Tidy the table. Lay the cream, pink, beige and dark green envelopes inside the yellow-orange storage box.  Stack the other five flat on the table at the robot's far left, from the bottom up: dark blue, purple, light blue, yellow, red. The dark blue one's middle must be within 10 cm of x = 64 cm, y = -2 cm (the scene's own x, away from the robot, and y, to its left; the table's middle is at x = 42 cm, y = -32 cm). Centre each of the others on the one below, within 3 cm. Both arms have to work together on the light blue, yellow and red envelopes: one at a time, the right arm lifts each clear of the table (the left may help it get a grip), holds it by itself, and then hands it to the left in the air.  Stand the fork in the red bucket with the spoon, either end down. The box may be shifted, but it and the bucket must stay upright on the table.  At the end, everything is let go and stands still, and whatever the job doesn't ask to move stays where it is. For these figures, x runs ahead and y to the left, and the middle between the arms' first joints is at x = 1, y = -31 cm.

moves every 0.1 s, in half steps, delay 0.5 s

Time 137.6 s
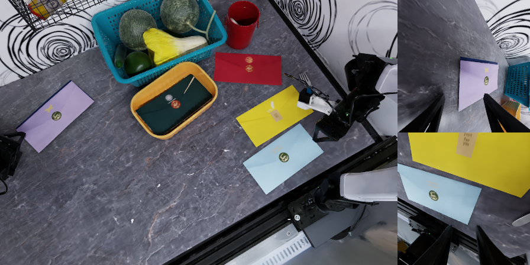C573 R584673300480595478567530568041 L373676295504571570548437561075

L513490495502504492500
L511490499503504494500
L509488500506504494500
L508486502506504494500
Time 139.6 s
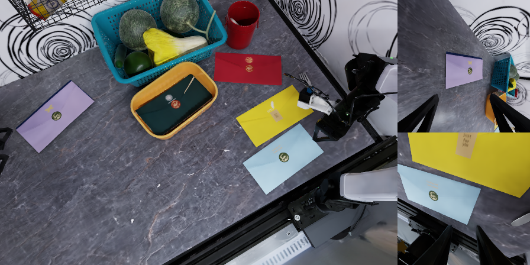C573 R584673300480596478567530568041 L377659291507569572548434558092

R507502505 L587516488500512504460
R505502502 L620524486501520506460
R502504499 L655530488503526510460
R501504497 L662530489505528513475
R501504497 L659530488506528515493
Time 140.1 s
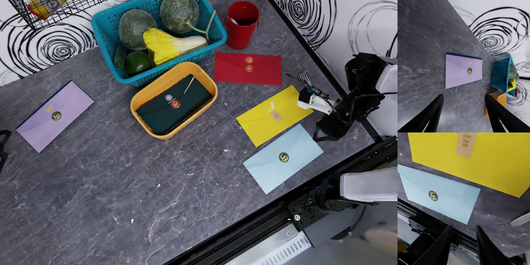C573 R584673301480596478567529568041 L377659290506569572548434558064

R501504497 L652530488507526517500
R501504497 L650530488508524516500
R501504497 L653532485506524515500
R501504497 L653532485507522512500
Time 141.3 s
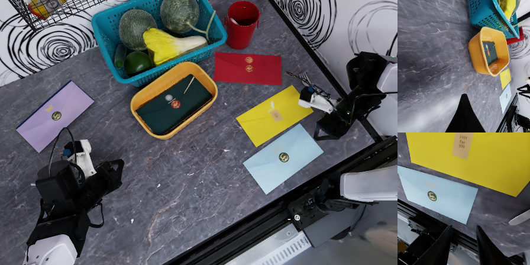C573 R584673301480596478568529567041 L453668279531568567577441525000

L645534518502516512500
L647524526505516513500
L647524526505516513500
L650528522503518514500
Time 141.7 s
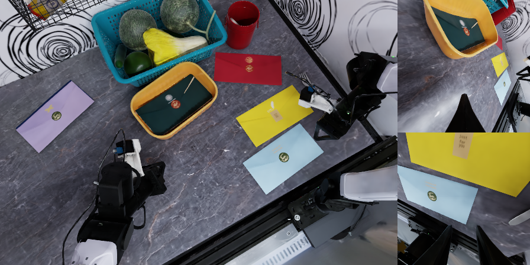C573 R585673301480596478568529567041 L480669277538567564583444508000

L649538516499520516500
L646548511498520517500
L644554507497522520500
L633556504496522522500
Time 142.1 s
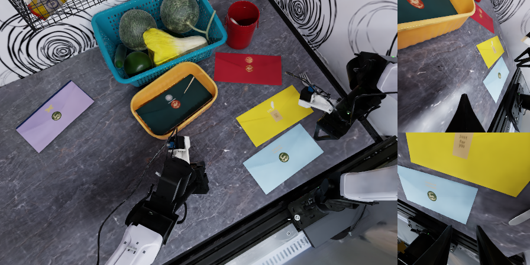C573 R585673301480596479568529568041 L503671278544568558586448495000

L623558501497522524500
L588560496496516522500
L559564491495512521500
L521568489492504520500
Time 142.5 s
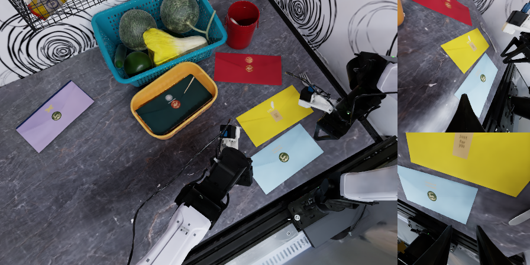C573 R585673301480596479568529568041 L534669283552566554585452478000

L503566489493500517500
L493562490494498514500
L494558492495498512500
L494554494495498512500
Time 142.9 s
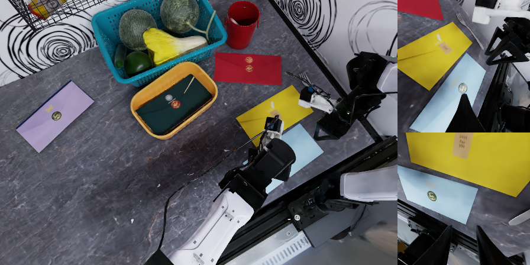C573 R585673301480596479568529568041 L556669285556567549583456465000

L494554494495498512500
L494548494496498509500
L495530496498498505500
L499508498
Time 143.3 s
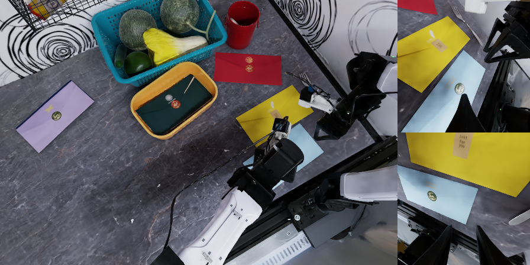C573 R585673301480596479568529568041 L558671284555569547583458464000

hold
hold
hold
hold
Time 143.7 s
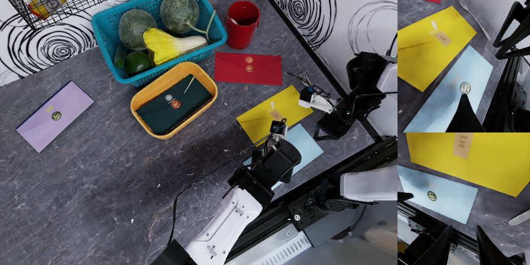C573 R585673301480596478568529568041 L557676284552572546585461466000

hold
hold
hold
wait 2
R500516500 L508510498
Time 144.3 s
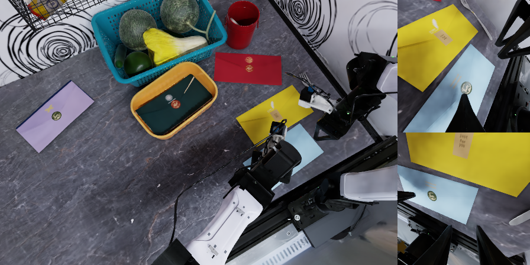C573 R584673301480596478568529567041 L557678284551573546586462466000

R500534500 L512524496
R500544500 L512524496
R501544506 L505524497
R504536512 L500528500
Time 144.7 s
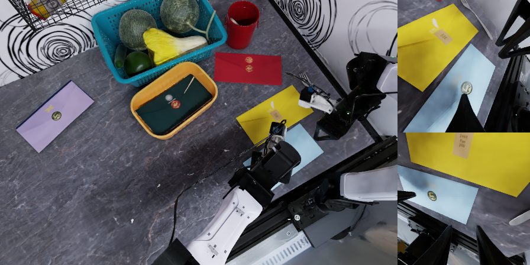C573 R584673301480596478568529567041 L557678284551573546586462466000

R503532514506500499500 L499530503
R505524513506500499500 L496532502
R505520513 L496534500
R503510510 L476570481486498512500
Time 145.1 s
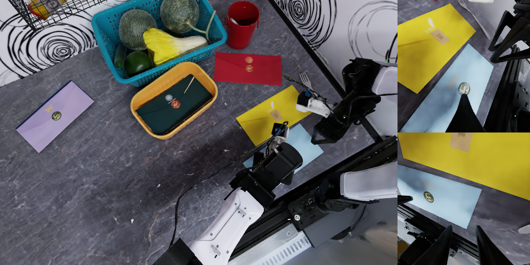C573 R584678299480595476568531567041 L558679283552572547585461465000

R502508508 L458606463476498524500
R499508507 L460598467477498521500
R496508505 L464584470479498520500
R491508500 L464584470479498520500
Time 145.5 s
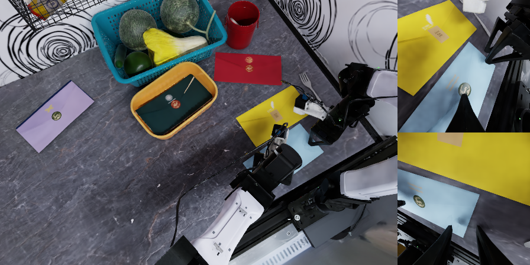C573 R585683300480595477568531567041 L559681283552571547585461465000

R485508497 L464584470479498520500
R477508492 L464584470479498520500
R470508486 L464584470479498520500
R466508482 L464584470479498520500
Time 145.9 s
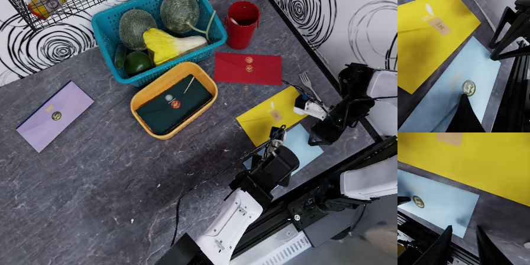C573 R585683300480595477568531567041 L558684283551573546586462465000

R464506478 L464584470479498520500
R456506485503506510500 L464584470479498520500
R449504493507510517500 L464584470479498520500
R456502494518514529500 L464584470479498520500
R461498491525516543500 L464584470479498520500
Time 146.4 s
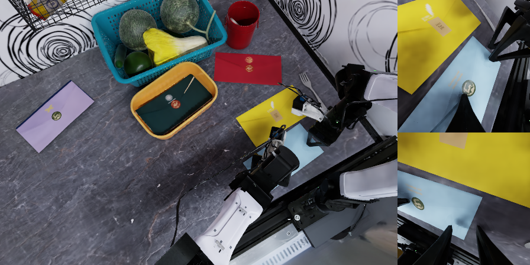C573 R583683300482596480567527569041 L558684283551573546586462465000

R460494489533518557500 L464584470479498520500
R458490488534514564500 L464584470479498520500
R467490484528516558500 L464584470479498520500
R474490480523520551500 L464584470479498520500
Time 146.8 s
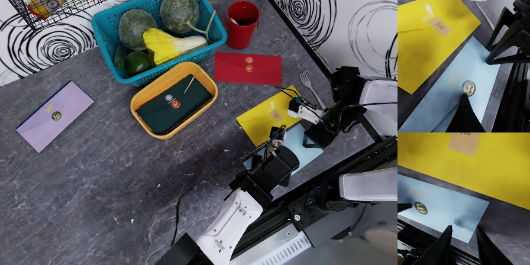C573 R581684299483597484569523569041 L558684283551573546586462465000

R471484484511532542500 L464584470479498520500
R467476486500540534500 L464584470479498520500
R464470487493544529500 L465582469479498520500
R462462488489550531500 L465582469479498520500
